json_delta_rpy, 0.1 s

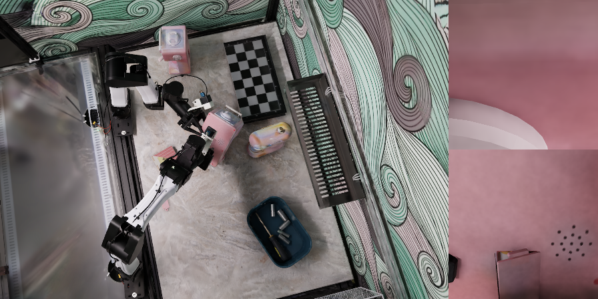R 323 86 146, 43 48 -77, 75 -67 0, 36. L 318 157 111, 59 -79 -14, -44 -46 77, 47. Camera 343 -236 1417, 3 23 -97, 99 -13 0

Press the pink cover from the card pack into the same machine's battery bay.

{"right": {"rotation": {"roll": -0.1, "pitch": 0.1, "yaw": 0.0}}, "left": {"grip": 0.02}}
